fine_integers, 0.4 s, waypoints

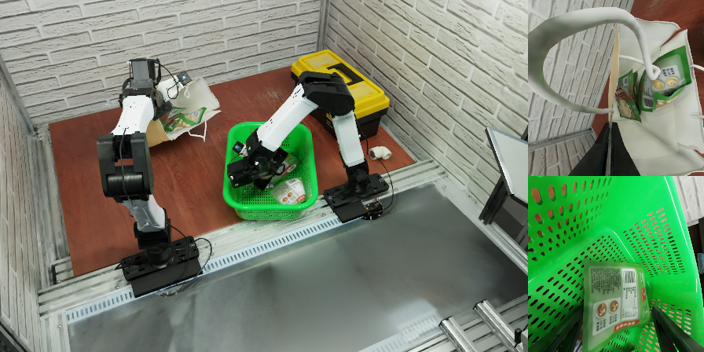R 186 -92 47, 67 -36 -65, 25 -72 65, 86. L 366 176 257, 77 -28 -58, -64 -31 -70, 2. Camera -738 326 1025, 64 -28 -71, -40 -92 0
18569,-9203,4687,23367,6465,8095,8553,36578,17601,25682,-19649,16244,-12393,218

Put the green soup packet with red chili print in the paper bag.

18950,-9209,5873,23510,6087,8177,8240,36566,17605,25670,-19706,16228,-12392,0
